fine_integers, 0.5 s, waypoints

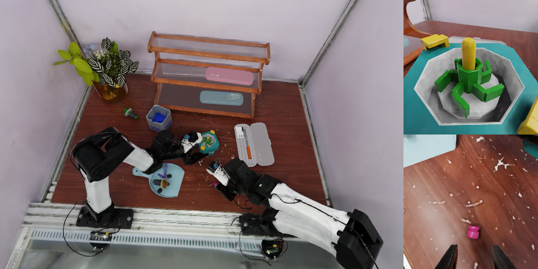R 140 -118 56, 31 47 -83, 83 -55 0, 34. L 277 -48 78, 31 -91 -28, -95 -33 0, 58. Camera -135 -40 883, 51 0 -86, 4 -100 2
13960,-11764,5566,-24357,-13113,-7432,3419,27658,-4845,7806,16853,-12030,12696,5820

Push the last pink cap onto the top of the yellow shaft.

14658,-11363,5491,-24775,-12059,-8037,3494,27660,-4847,7832,16839,-12051,12716,1762
